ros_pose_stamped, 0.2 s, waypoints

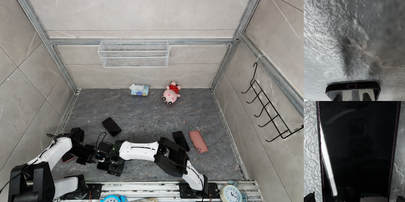R 125 132 30, 2 20 -98, 98 -19 -2, 83. L 151 265 35, -7 -35 -93, 96 -28 3, 24. Camera -117 -57 888, 64 -1 -77, -1 -100 0
right_pose: {position: {x: 0.1251, y: 0.1318, z: 0.0301}, orientation: {x: -0.768, y: -0.633, z: -0.071, w: 0.069}}
right_gripper: {position: 0.0826}
left_pose: {position: {x: 0.1513, y: 0.2651, z: 0.0353}, orientation: {x: 0.787, y: 0.588, z: -0.137, w: 0.123}}
left_gripper: {position: 0.0236}

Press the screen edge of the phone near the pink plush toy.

right_pose: {position: {x: 0.1211, y: 0.1153, z: 0.0320}, orientation: {x: -0.772, y: -0.636, z: 0.001, w: 0.007}}
right_gripper: {position: 0.0822}
left_pose: {position: {x: 0.1509, y: 0.2691, z: 0.0460}, orientation: {x: 0.849, y: 0.487, z: -0.140, w: 0.153}}
left_gripper: {position: 0.0127}
